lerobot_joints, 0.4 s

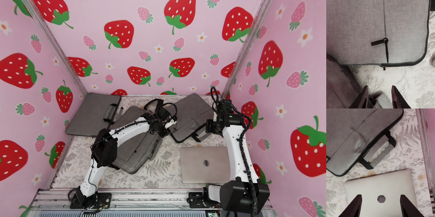R joints -6 77 78 -68 2 4, 298 -348 214, 39 -8 -92, -20 -98 0, 59. L joints -46 131 112 -47 5 11, 368 -93 68, 22 -36 -91, -85 -53 0, 35. Camera -92 -88 879, 63 1 -78, 0 -100 -2
{"right_j1.pos": -6.1, "right_j2.pos": 76.9, "right_j3.pos": 78.4, "right_j4.pos": -68.4, "right_j5.pos": 2.5, "right_j6.pos": 4.4, "right_grip.pos": 64, "left_j1.pos": -46.0, "left_j2.pos": 131.2, "left_j3.pos": 111.9, "left_j4.pos": -46.8, "left_j5.pos": 5.2, "left_j6.pos": 10.9, "left_grip.pos": 38}

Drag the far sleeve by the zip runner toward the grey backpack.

{"right_j1.pos": -6.1, "right_j2.pos": 76.9, "right_j3.pos": 78.4, "right_j4.pos": -68.4, "right_j5.pos": 2.5, "right_j6.pos": 4.4, "right_grip.pos": 65, "left_j1.pos": -46.6, "left_j2.pos": 135.0, "left_j3.pos": 111.6, "left_j4.pos": -43.7, "left_j5.pos": 5.3, "left_j6.pos": 10.6, "left_grip.pos": 39}
